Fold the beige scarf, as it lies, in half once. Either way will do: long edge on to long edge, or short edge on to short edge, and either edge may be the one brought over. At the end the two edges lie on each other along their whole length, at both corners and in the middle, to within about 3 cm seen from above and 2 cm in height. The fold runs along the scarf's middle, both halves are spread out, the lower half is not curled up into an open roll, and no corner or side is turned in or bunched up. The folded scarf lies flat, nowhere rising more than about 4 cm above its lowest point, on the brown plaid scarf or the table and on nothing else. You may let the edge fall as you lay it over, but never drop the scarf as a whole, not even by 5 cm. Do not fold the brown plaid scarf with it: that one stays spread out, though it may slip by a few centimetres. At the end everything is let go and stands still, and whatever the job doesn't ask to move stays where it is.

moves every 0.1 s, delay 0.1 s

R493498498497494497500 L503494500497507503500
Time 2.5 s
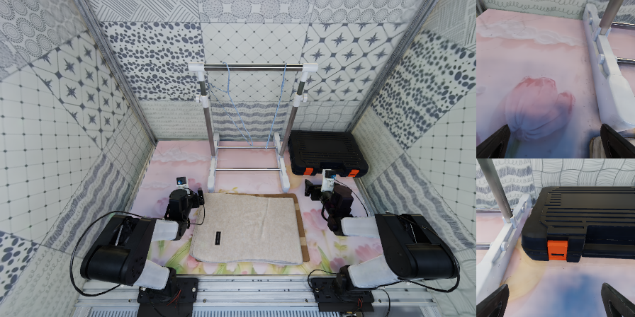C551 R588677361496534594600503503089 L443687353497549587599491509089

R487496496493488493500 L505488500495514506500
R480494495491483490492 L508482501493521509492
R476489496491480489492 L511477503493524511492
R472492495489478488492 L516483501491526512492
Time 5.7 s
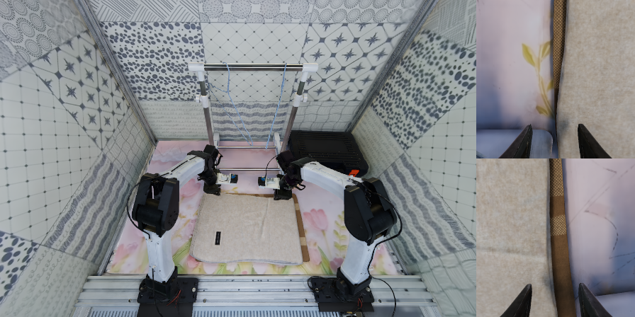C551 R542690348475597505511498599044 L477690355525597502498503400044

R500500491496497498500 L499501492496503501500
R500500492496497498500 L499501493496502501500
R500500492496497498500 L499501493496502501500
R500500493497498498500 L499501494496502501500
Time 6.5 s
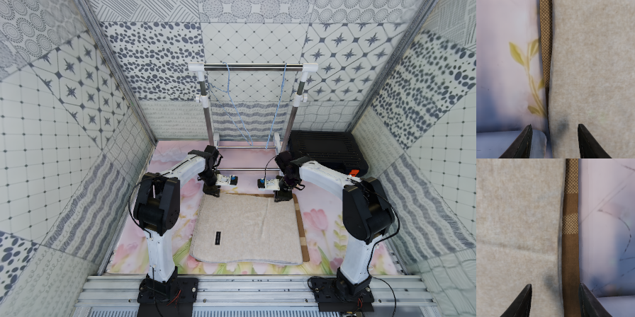C551 R542690346477597501507501600044 L477691353524597498495499400044

hold
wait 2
R500504502 L501505502
R500508503 L501508502
R499510504 L501510503
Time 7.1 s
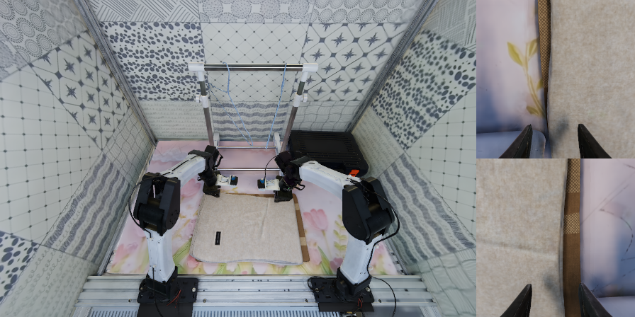C551 R542691346477597500507502600044 L477691353523597497495498400044

R499511504 L501511504
R499511504 L500511503
R500511504 L500512503
R500512503 L500512502
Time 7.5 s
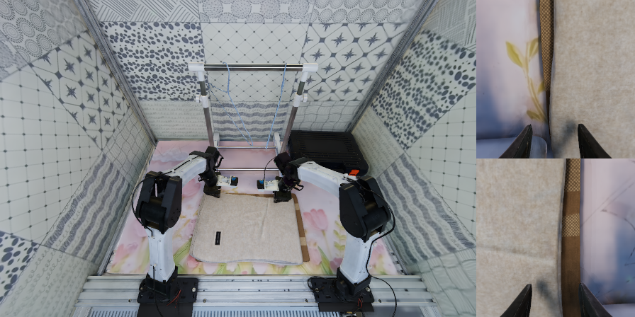C551 R542693347477597500507502600044 L477693354524597497495498400044

R500510501501501501460 L499511500500500500460
R500508499500501500460 L499509499500500500460
R501506498500501500478 L498507498500500500479
R502506497499501500492 L498505500501499500492
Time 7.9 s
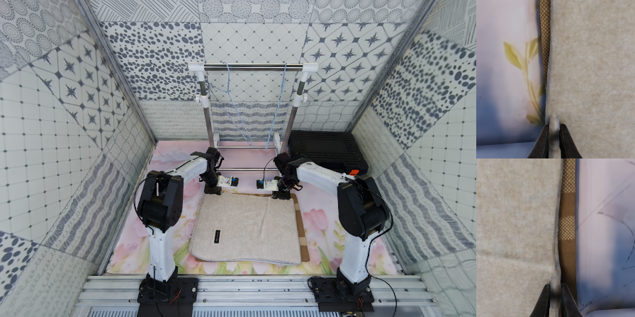C551 R542694348477597501506500600009 L477695354523597497494498400009

R502506498499501500492 L498505500501499500492
R502506497499501500492 L498505500501499500492
R501505497 L499503500
R501504497 L499502500
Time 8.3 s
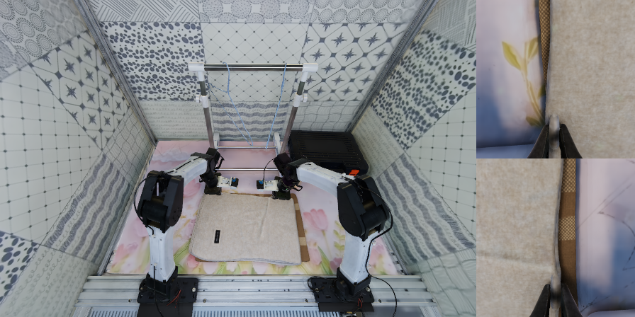C551 R542695348477597502507500600009 L477696354524597497494499400009

R501503497
R501502497
R501502497
R501501497
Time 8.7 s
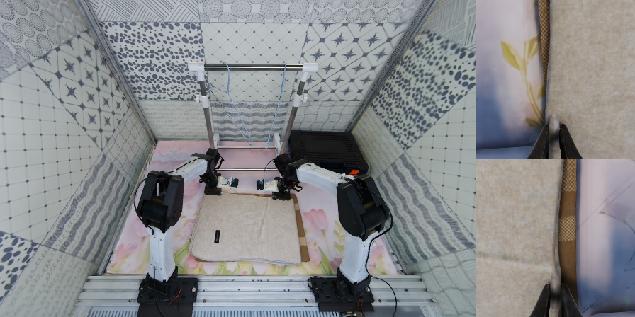C551 R542695348476597502507500600009 L477696354524597498494499400009

R501501497
R501501497
R501501497
R501501497
R501501497
R501501497
R501501497
R501501497
R501501497
R501501498
R501500498
R501500498
R501500498
R501500498
R501500498
R501500498
R501500498
R501500498
R501500498
R500477494 L499476496
R500454491 L499453492
R499435481 L498434481
R499421475 L496420474
R497420464505499501492 L494420461
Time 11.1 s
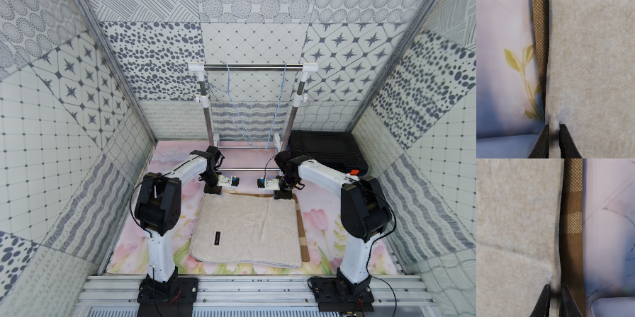C551 R542687344477597497508505600009 L478688351524597497492499400009

R495426456505499501492 L493428452
R495444456505500501492 L493444452
R496459460506501501492 L494460453
R496470463506501501492 L494471455
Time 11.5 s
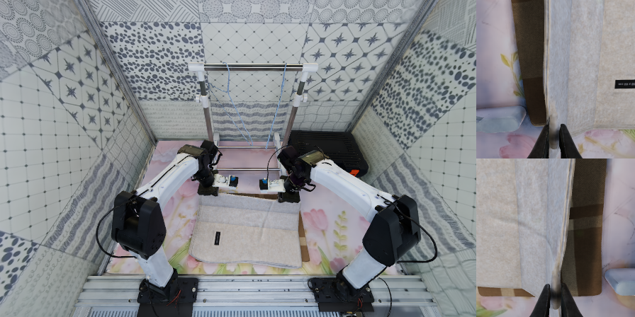C551 R541668329477597495507506600009 L477668338523597497492499400009

R497478478507501501492 L496480469
R497481479508501501492 L496483469
R496484475508501501492 L496486466
R496485467509501501492 L495487458
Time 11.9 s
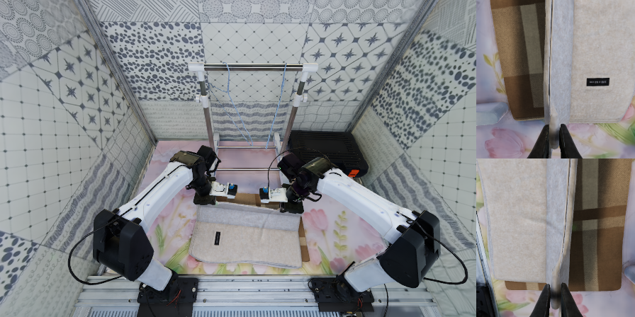C551 R540664317478597493506508599009 L476664326523597496493498400009

R497485479509502502492 L495487470
R497489480509502502492 L496492471502498499492
R496496478509502502492 L496499468
R496501470509502502492 L496504461
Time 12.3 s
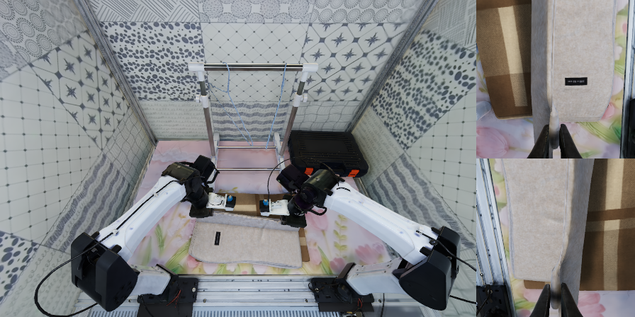C551 R539663305478597493506509599009 L475663314523597496492498400009

R496496482510502503492 L497499473502497500492
R496500486510503503492 L498504477503497500492
R495507486510503503492 L497511477502497500492
R494515478510502503492 L495519470502497500492
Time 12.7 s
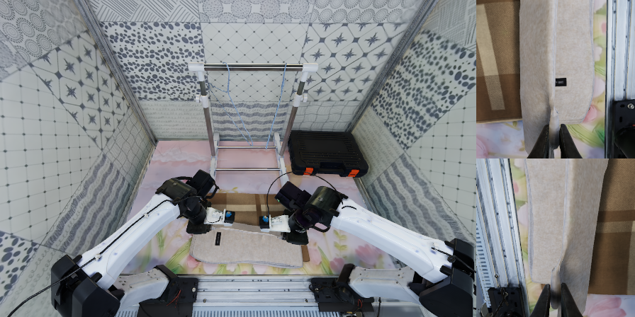C551 R539666293479598492505509599009 L475666302524597495492497400009

R494507488510503504492 L496511480503497500492
R493510493510504505492 L497514486504497500492
R493517494510504505492 L497521488504497501492
R493524490509503505492 L496528484504498501492
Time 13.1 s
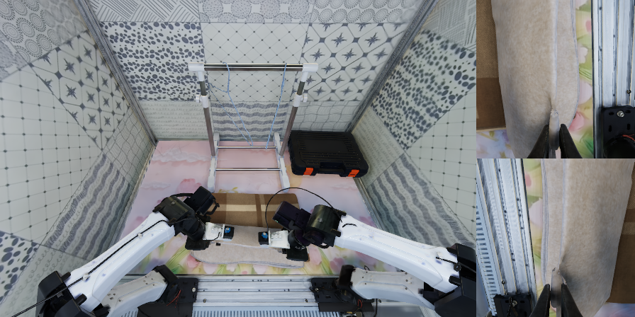C551 R539673284480598493505508600009 L474672292525597494492496400009

R492516496509503505492 L497520491504497501492
R492513503509503506492 L497516500505497501492
R492512506508502506492 L497515504505497502492
R492512507508502506492 L496517504505498502492
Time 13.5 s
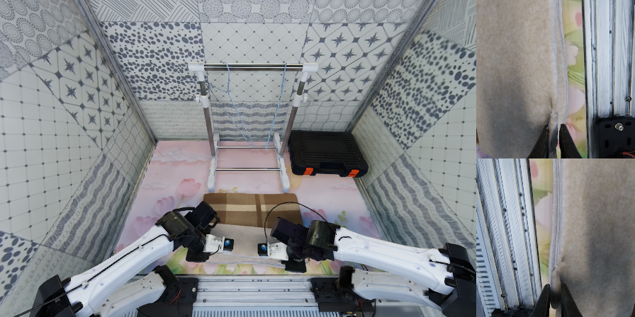C551 R539682279481598494506507600009 L474681286526596493492495400009

R492510507508502505492 L496514506505498502492
R492507507507501505492 L496510506505498502492
R492506508507501505492 L496508507505498502492
R492505508507501505492 L496507507505497502492
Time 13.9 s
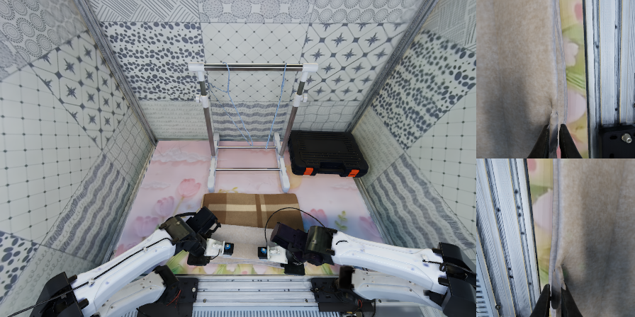C551 R539687278480598495506507600009 L474687285526596492492494401009

R492505508507501504492 L496506508505497502492
R491504508507501504492 L496506508505497503492
R492505508507501504492 L496506508505498503492
R492502509507501504492 L495503508505498503492
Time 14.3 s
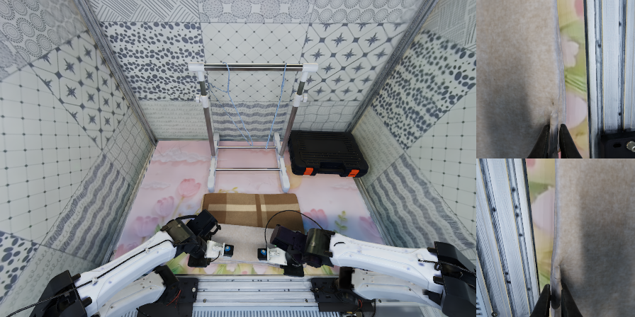C551 R539690278480598495507507600009 L474690284526596492492494400009

R492499509507501504492 L495501509505497503492
R492497509507501504492 L495499509505497503492
R492496509507500504492 L495498508505497503492
R492496509506500504492 L495498508504498503492
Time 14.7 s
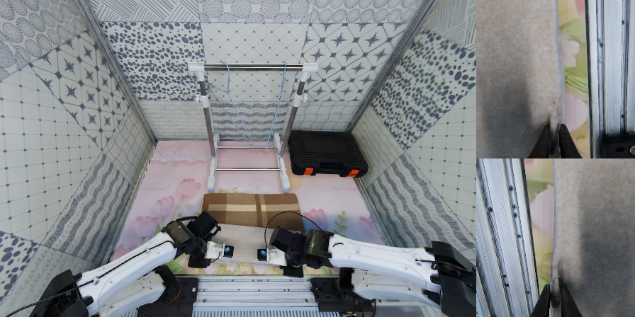C551 R539691278480598495507506600009 L474691284527596493492495400009

R492496509506500504492 L495497508504497503492
R492496508506500504492 L495497508504498503492
R493496507505500504492 L496497508504498503492
R494496505503500504492 L497497506503498502492
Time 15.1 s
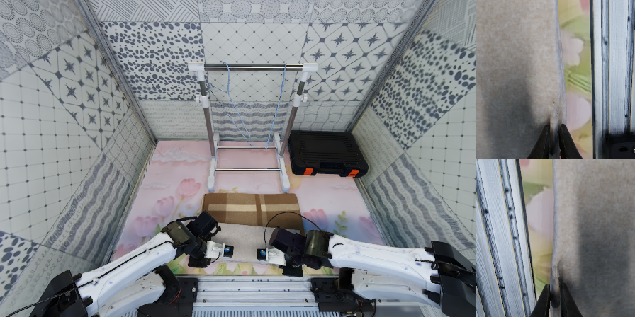C551 R539691279479598499507503600009 L474691285525597495492497400009

R495496503502500503492 L499497505
R497497501 L500497503
R498498500 L501497502
R498499500 L501498501
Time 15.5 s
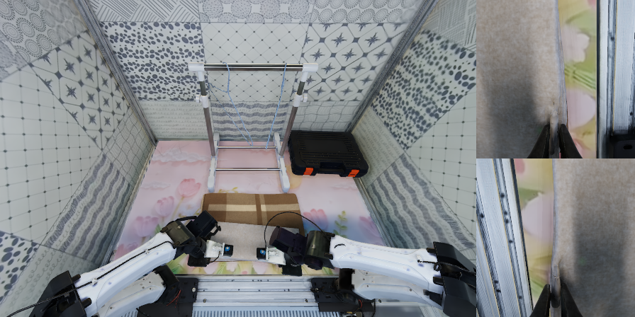C551 R538690280477597501507500600009 L473691286524597497493499400009

R498499499
hold
hold
R499499500500500501514 L501500500500499499514
R499499500500500501514 L501500500500499499514
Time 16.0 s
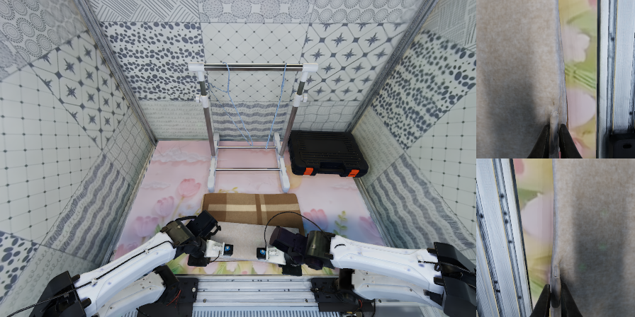C551 R538690280477597502507500600009 L473690286523597498494499400010

R499500500499500501511 L501500500500500499511
R498500500 L505499496498504497500
R497499501 L506499494497505496500
R497499501 L506499494497505496500
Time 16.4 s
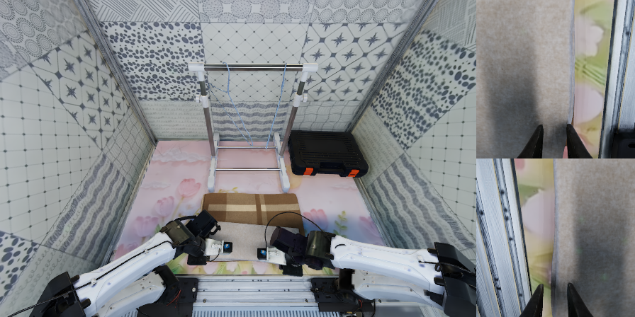C551 R539690280478598501507500600021 L471691288520598501498501400021

R506479505500500501512 L497479500497505497513
R515459508500500501512 L487459507498504498513
R530449517500500501516 L471451517499503498515
R543449520500498501510 L458457518498504500509
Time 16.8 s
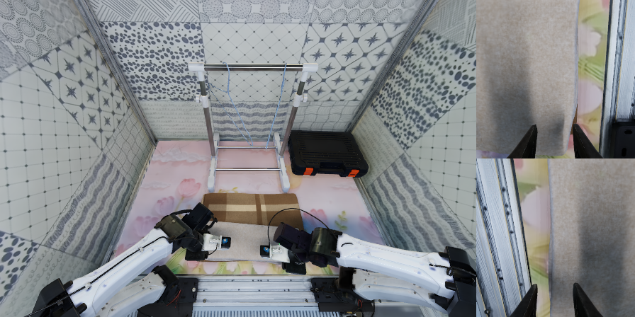C551 R540687281478598501508501600033 L471685290523597501498501400034

R546468514499496497512 L457476507495507502511
R538483504497493495507 L469489497493510503507
R525490498496491496500 L482496493493512501500
R517491499497492499500 L488498494494510500500
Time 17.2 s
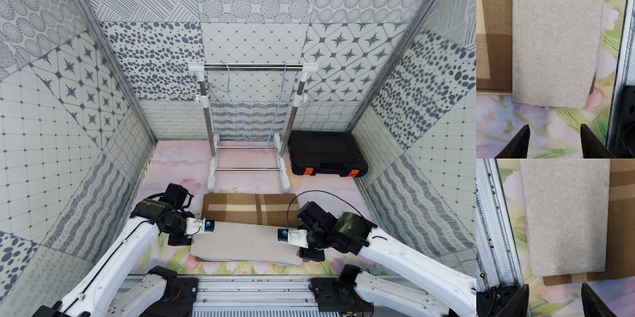C551 R554674289477597504513499599049 L458672299523597504502504400049

R512489502499494500500 L490497497495507499500
R508489502500495501500 L493498497496506499500
R506489502500495501500 L494498497496505499500
R506490503500496502500 L495498497496504499500
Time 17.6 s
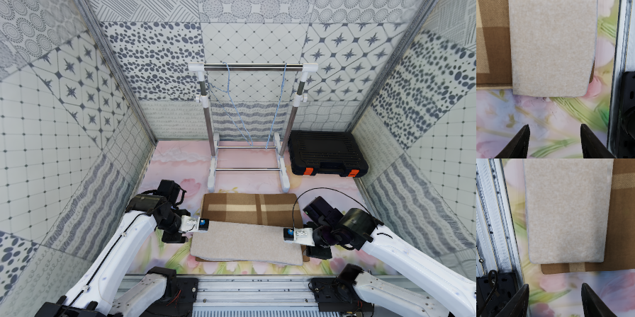C551 R558673290478598501510501600049 L454671301523597502497502400049

R505490503501497502500 L495498498496503499500
R505489503501497502500 L496498498496502499500
R502490502501497502500 L498499496496502499500
R500491502500497501500 L500501494496502499500
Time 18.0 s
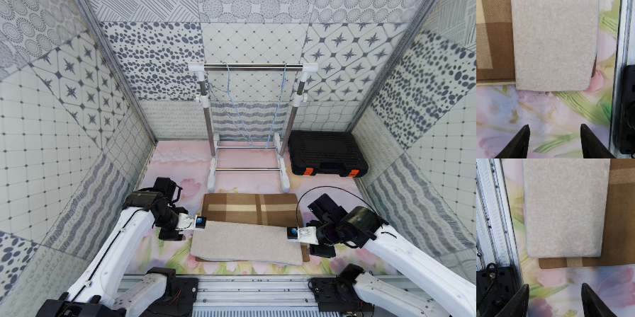C551 R560672290478597501509501600049 L452670302523597501496502400049

R499493500 L501501493496502499500
R498493501 L501501494496502499500
R498494501 L501502494496501499500
R498494501 L502502494496501498500
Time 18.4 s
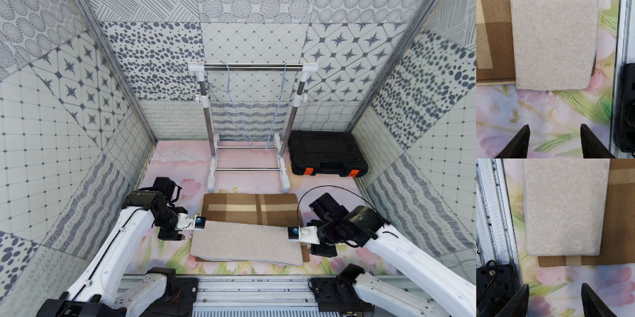C551 R561671291478597501507500600049 L451670302523597501495502400049

R498495501 L502501495497501499500
R499498500 L501501496
L501501497
hold
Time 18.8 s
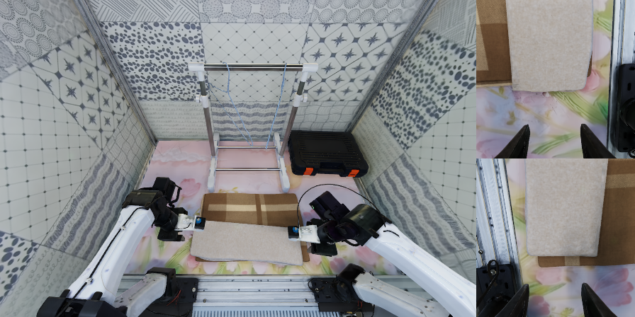C551 R560670291477597501506500600049 L451670301524597498495500400049

hold
hold
hold
hold
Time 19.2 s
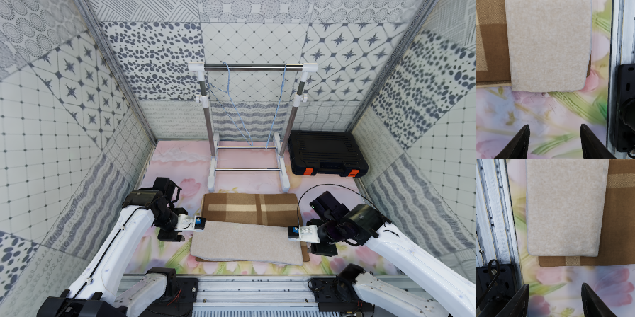C551 R561670291477597501506501600049 L451670301524597498494499400049

hold
hold
hold
hold
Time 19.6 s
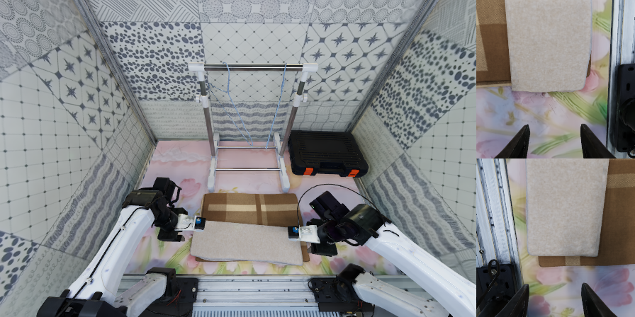C551 R560670291477597501506501600049 L451670301524597498494499400049

hold
hold
hold
hold
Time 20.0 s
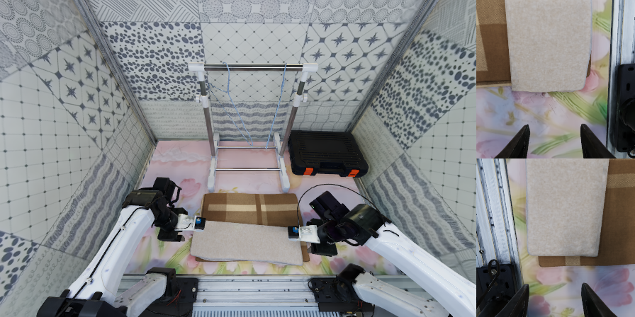C551 R560670291477597501506501600049 L451670301524597498494499400049

done
